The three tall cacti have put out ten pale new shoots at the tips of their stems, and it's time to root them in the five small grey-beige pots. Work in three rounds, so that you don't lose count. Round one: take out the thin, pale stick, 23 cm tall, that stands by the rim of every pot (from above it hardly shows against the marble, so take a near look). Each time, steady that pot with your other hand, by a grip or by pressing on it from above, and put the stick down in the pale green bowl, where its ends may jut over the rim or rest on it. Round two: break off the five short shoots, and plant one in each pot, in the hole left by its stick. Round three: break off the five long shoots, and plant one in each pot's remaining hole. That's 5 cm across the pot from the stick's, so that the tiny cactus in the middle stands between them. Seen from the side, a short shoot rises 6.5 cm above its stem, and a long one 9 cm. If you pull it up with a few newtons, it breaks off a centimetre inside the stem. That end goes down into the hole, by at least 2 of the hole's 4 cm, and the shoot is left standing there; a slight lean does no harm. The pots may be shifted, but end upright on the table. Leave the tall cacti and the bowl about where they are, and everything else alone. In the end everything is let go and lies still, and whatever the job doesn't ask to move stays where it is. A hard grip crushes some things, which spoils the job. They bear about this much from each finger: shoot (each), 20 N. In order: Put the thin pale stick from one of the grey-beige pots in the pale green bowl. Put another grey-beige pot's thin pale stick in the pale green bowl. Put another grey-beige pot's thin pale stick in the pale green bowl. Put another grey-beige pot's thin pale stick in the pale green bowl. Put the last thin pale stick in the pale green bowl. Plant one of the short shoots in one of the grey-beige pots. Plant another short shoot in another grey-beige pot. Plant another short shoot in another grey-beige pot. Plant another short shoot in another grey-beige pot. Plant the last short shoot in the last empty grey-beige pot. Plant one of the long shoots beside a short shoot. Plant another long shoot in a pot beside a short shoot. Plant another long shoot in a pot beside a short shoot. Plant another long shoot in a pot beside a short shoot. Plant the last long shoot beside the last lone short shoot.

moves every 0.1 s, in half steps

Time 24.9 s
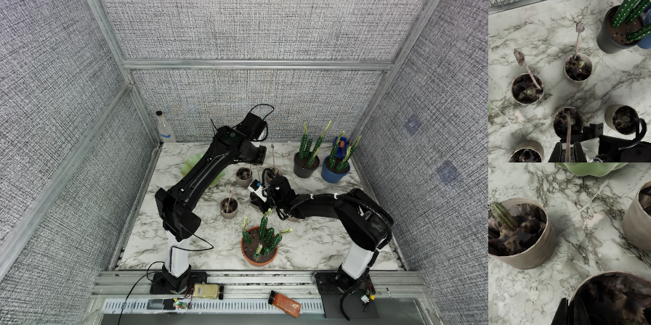C550 R511703363429562534548506588006 L514649379531583546591487461010

L490498499
L490506497
L492504498
L492502498
L494502498
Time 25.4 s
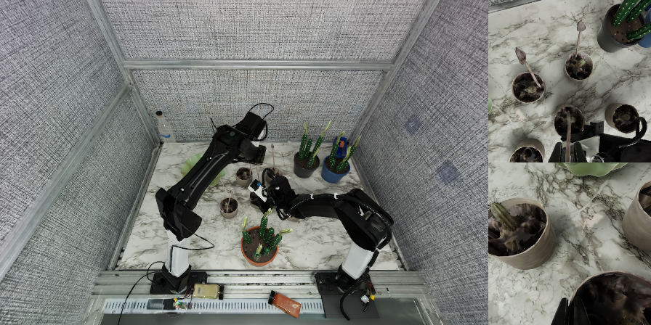C550 R511703363429562534548506588006 L513649379531584544591487461010

L494502500
hold
hold
hold
hold
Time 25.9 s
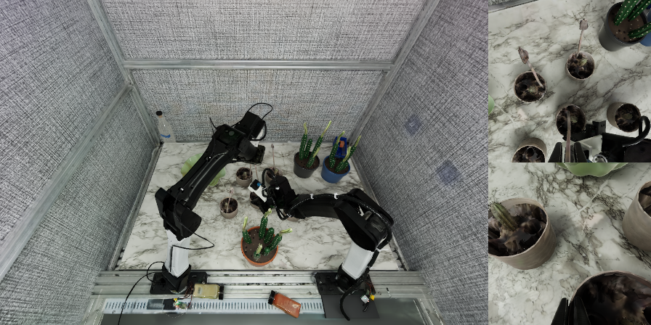C550 R511703363429562534548506588006 L513649379530584544591488461010

hold
R503496499501500498519 L486488498499494491500
R503492497499500497519 L472476495499486485500
R506480494497500497513 L432470501493472477500
R506462494 L401454506491460468500
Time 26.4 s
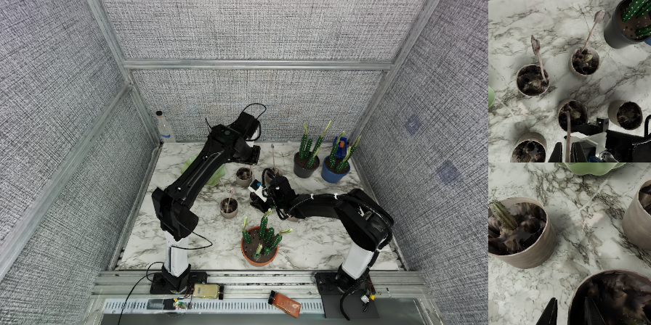C550 R511703363429562534548506587024 L509651379530586541592484465010

R507440490499496497500 L372438513493450462500
R506420489501494498500 L360436516492446460500
R490424491503482497500 L365444507490444459500
R476440490504470493500 L372456494486446458500
R452472491506452489500 L381468470480446458500
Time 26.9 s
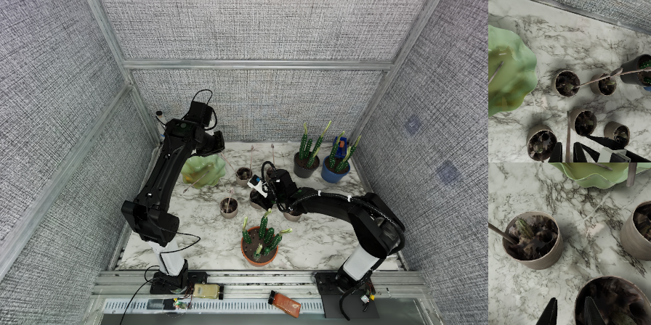C550 R510693362429564530542504591024 L476642385531582549592462506010

R435496492507436485500 L386466455481446456500
R422522494504428480500 L395464435481446456500
R419530491503424478500 L402464420479446455500
R419522491504428482500 L407460411481448454500
R422514494507434485500 L410458408481448454500
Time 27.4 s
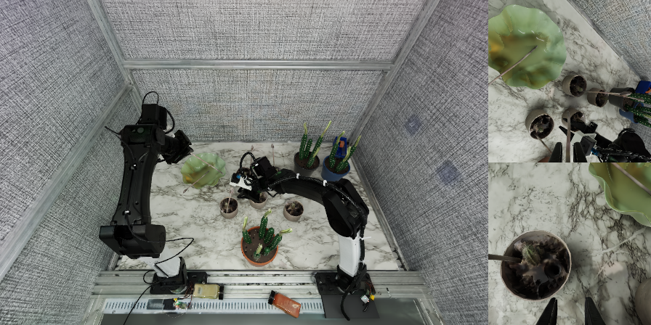C550 R494695368430571507506496600024 L450636375531579553571444543010

R441500500507454492500 L412470415481446454500
R455492502505472497500 L413482424480446451500
R479492493500484500500 L419494446486446453500
R489492490497490501500 L423502467491444455500
R492498487496492501500 L438524490495444456500
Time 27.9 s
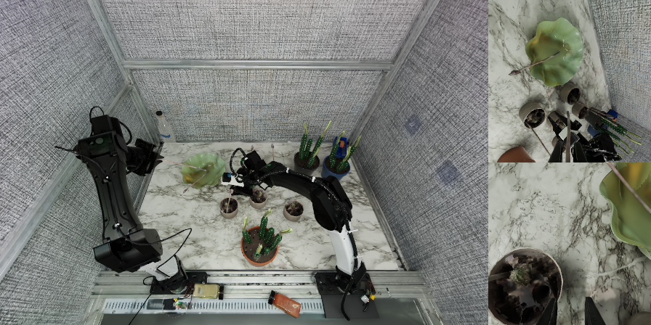C550 R487695370431572502493491599024 L428635365529577557532436570010

R492498487496492501500 L447536508499442458500
R491496489497492503500 L463566536499444458500
R491496489497492503500 L473584558501444458500
R493498489497494503500 L484608575500444456500
R494498492 L490620583500442456500
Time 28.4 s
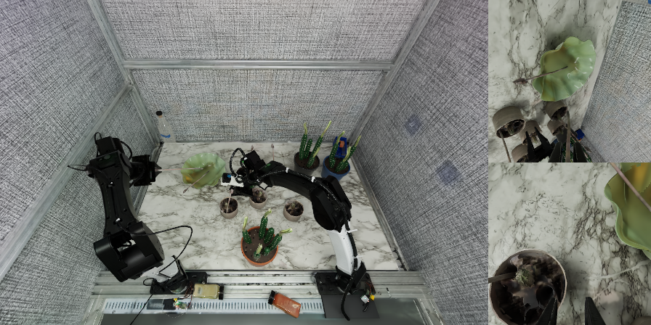C550 R487694369431572499490492599024 L421657369529576559488442581010

R497500495 L500620584501444456500
R498498499 L503620583501444458500
L500622578498448461500
L501622570495454465500
L503604556496464473500
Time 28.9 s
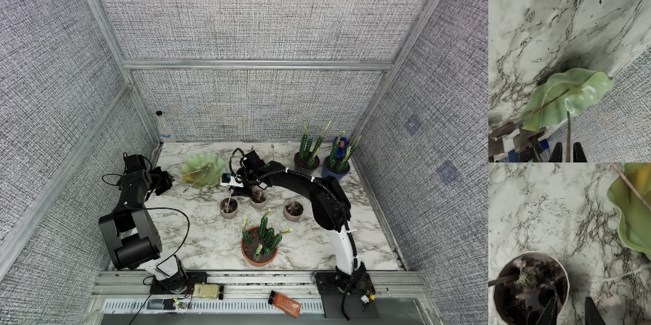C550 R486694369430571498489492599024 L424686379531574560452458577010

L508588540498474480500
L510562528503486490500
L510546520503494497500
L508530513
L510518507500500500500
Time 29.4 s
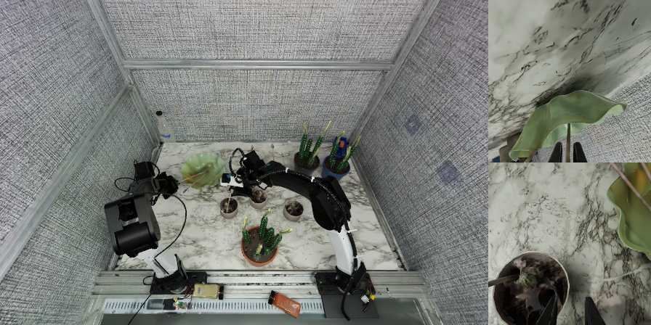C550 R486694369430571498489492599024 L425698383531573561445461574010

L508512501
L509510499
L509510499
L509510499
L509508499
L507510498
L507508498
L503508497
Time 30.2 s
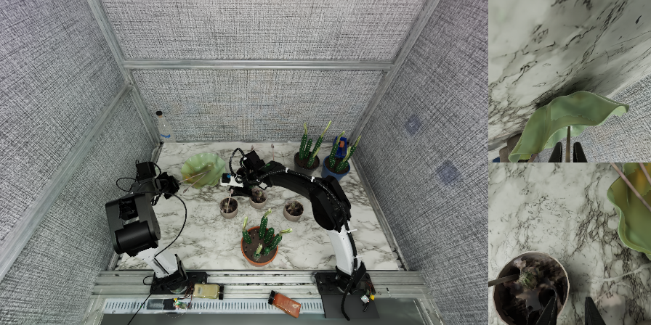C550 R486694369430571498489492599024 L426699384531573561446461574010

L503504497
L501504496
L501504496
L501502496
hold
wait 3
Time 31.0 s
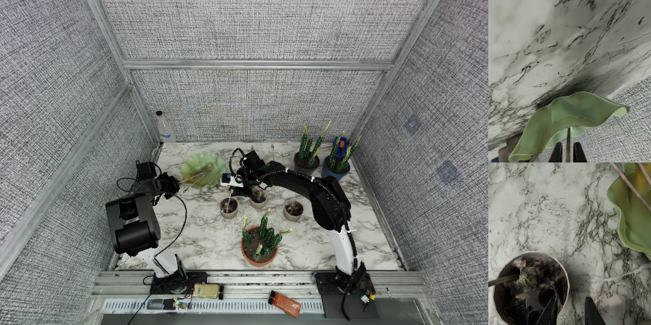C550 R486694369430571498489492599024 L426699383531573561445462574010

R492506504501502498500 L501502498498500499530
R487512508501504498500 L501502498498500499530
R472522508 L502488488498500499518
R458526505504504501500 L502472480498502499500
R458530499 L499452470
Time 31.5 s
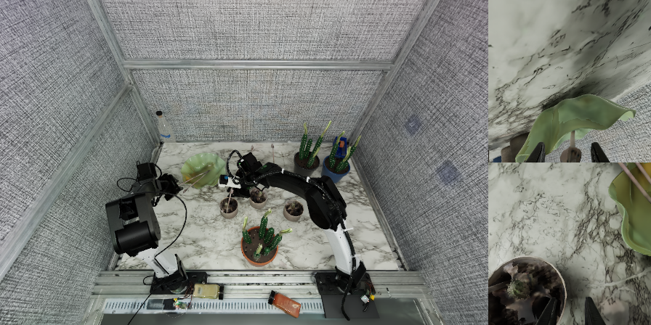C550 R484697370431572498490493599024 L427700382531575558444465575039

R465532497503500503500 L493430464502506501500
R479528500 L493414462508512507500
R493532502 L493406464509516511500
R498526499 L509408465512530523500
R501520496499502497500 L523412468514540530500
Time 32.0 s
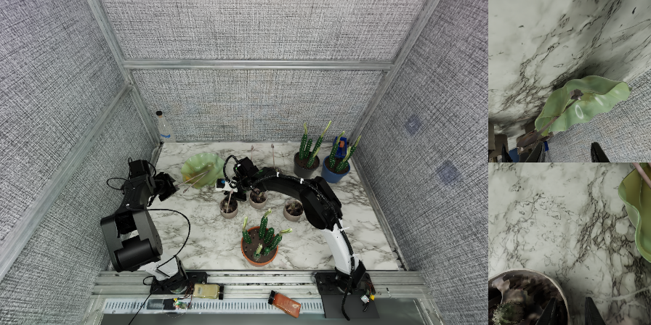C550 R480703369430571499489491599024 L427688374531577556453462579039

R501514498 L536420467516550537500
R501510498 L543426465516556543500
R501510498 L548426467515560545500
R499508497 L546424469517560545500
R501510498 L543426470516560547500
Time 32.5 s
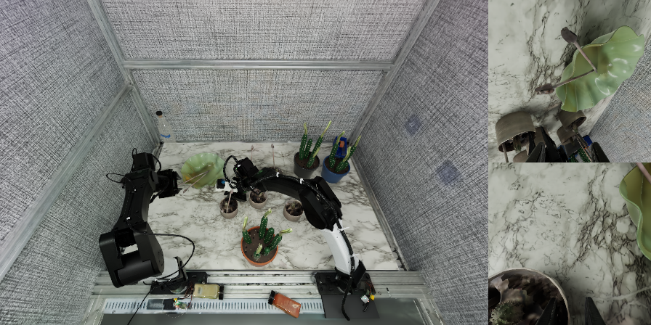C550 R480703369430572499489491599024 L436677368532581550491450586039

R501508498 L543428470516560547500
R499506497 L544434468516558547500
R499504497 L544436468516556547500
L546442469516556547500
L545442470516556547500
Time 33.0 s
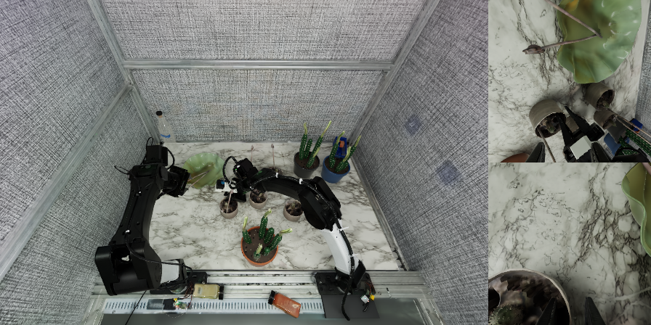C550 R480704368431572499490492599024 L448668362528586543536449578039

L547446473516554547500
L547448473516554547500
L547450473518554548500
L544450474519554546500
L542450476519554546500
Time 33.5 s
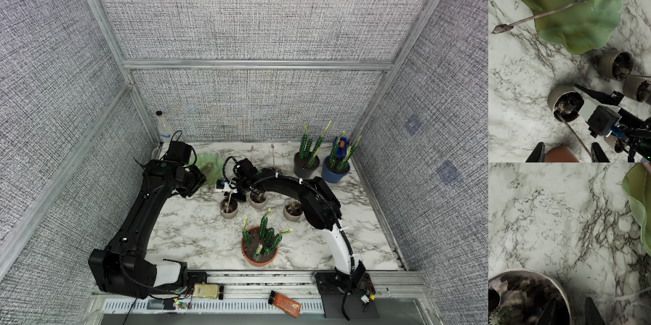C550 R480704368431572499490492599024 L461662356521590539574460554039

L541450477521554545500
L540454479521554545500
L540460481519554544500
L537464484517554543500
L535468488517554543500
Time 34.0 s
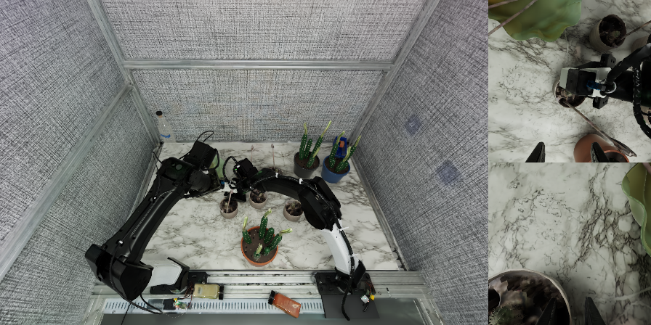C550 R480704368431572499490492599024 L473657350513591540596478519039

L535474488517554543500
L535476488517556543500
L535474488516556543500
L537472491516556541500
L539474491516552537500
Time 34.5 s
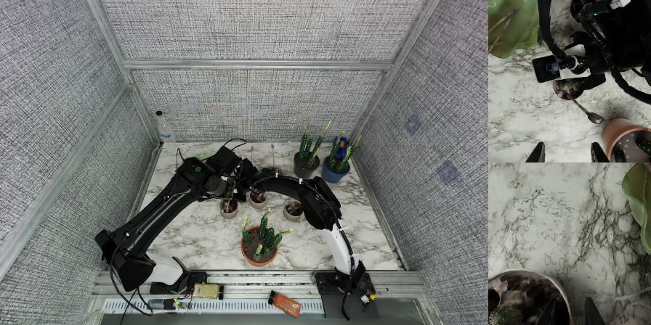C550 R480704368431572499490492599024 L483656346506591541598503480039

L538476493515548532500
L530480497512532521500
L523484501511520512500
L511486506509508505500
L503482509508504501500
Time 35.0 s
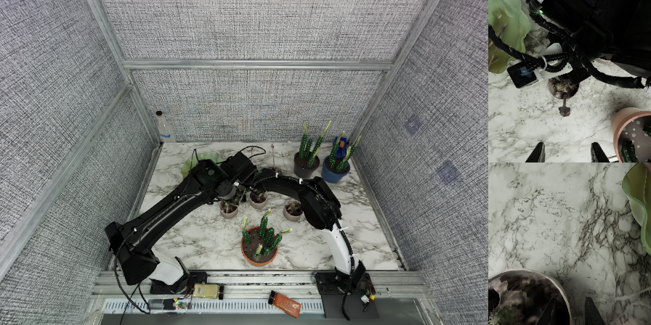C550 R480704368431572499490492599024 L489655343503590542592514463039

L501482511508502501500
L501482511509500499500
L501482511509500499500
L501484511507500498500
L501484509507500498500
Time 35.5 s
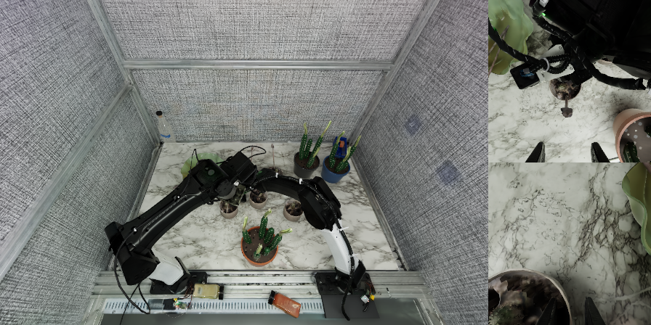C550 R480704368431572499490492599024 L488655344503590544592515463039

L502486507
L502492507
L503496505
L503498503
hold
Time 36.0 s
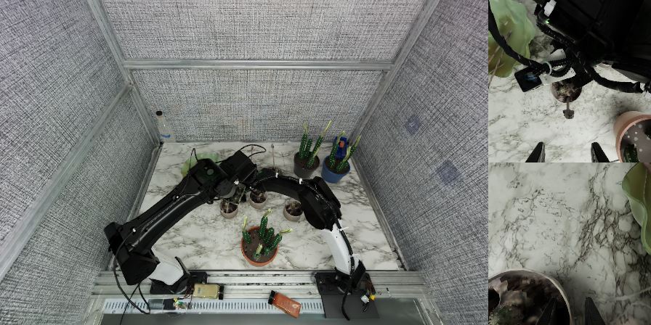C550 R480704368431572499490492599024 L489654345503589545592516464039

hold
hold
hold
hold
R500498500500500500495 L504508508
R500498500500500500495 L508518515503502499500
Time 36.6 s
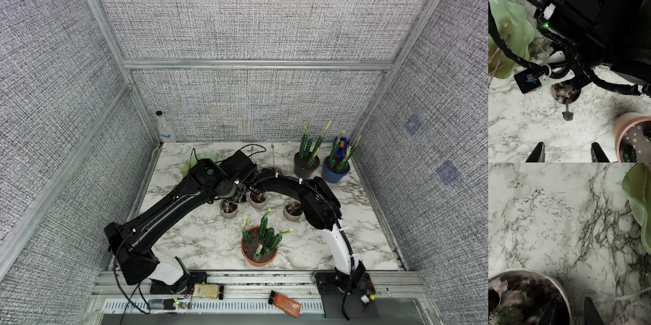C550 R480704368431572499490492599021 L489653345504588546592515464039

R500498500500500500490 L510532526
R500498500500500500490 L511550531502502501500
R500498500500500500492 L507560532
R500498500500500500495 L505564531
R500498500500500500495 L503564528
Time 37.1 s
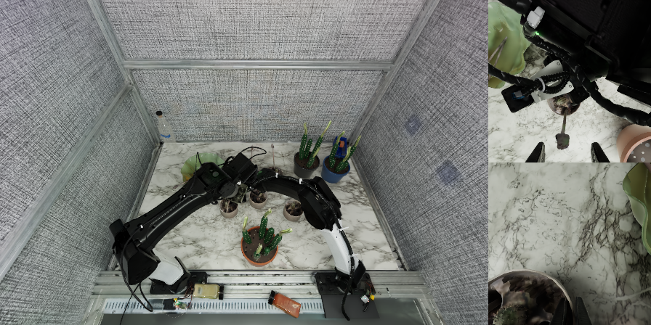C550 R480704368431572499490492599008 L491660349504588548592516463039

R500498500500500500495 L501562523497500501500
R499498502500500500495 L500546515
R501498503500500500495 L498530506495500503500
R500498500500500500495 L497518501
R500498500500500500505 L496516499493500502500
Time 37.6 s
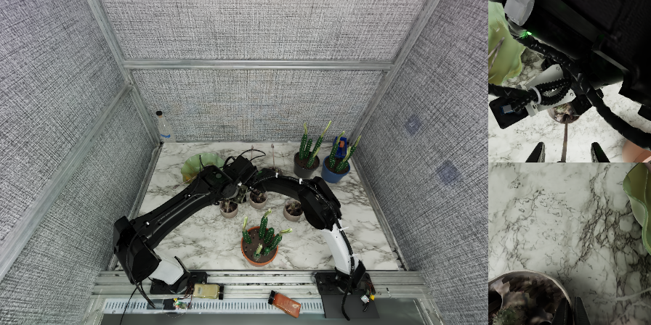C550 R480704368431572498490492599006 L491666352503588548591517463039

L496516499493500502495
L496514499494500500495
L497512495496500501490
L497510495496502501490
L497508495497502501490
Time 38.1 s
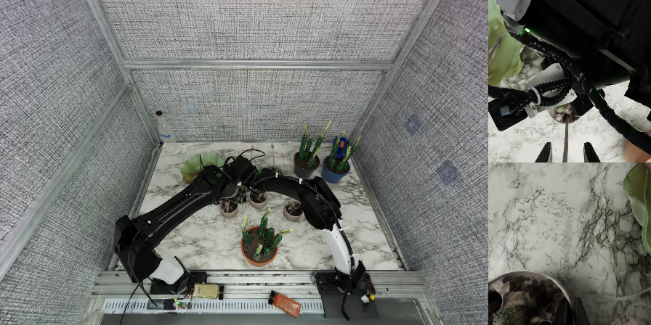C550 R480704368431572498490492599006 L490667353503588547591517463025

L499506496497500501490
L499504497500500500490
L499502497500500500490
L500500500500500500492
L500496500501500498494
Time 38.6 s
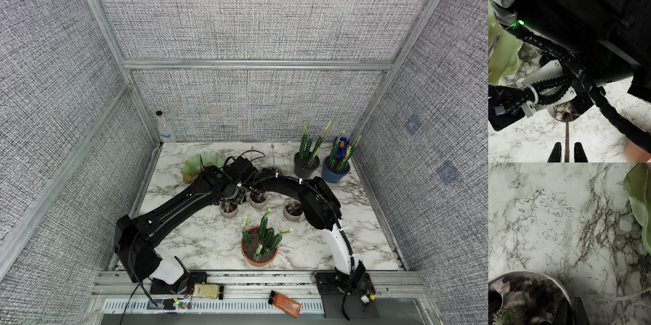C550 R480704368431572498490492599006 L490668352502589546591517463011

L500496500501500498494
L500496500501500498495
L500496500501500498495
L499492497500500500505
L497488495497498501500
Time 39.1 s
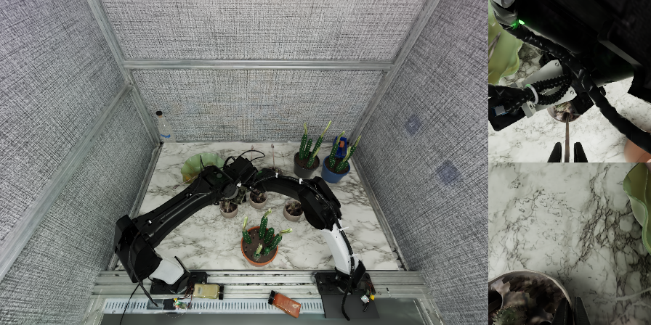C550 R480704368431572498490492599006 L490668352502589546591517463011

L498480493
L497470491497498503500
L497462489494498504500
L497458489494498506500
L499452489494498506500
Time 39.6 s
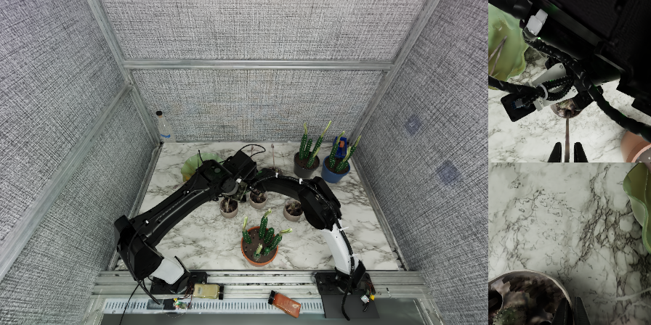C550 R480704368431572498490492599006 L490661352502589546591517463011

L502446488494498506500
L506444489496498505500
L507446492
L506462494499498504500
L505472497499498502500
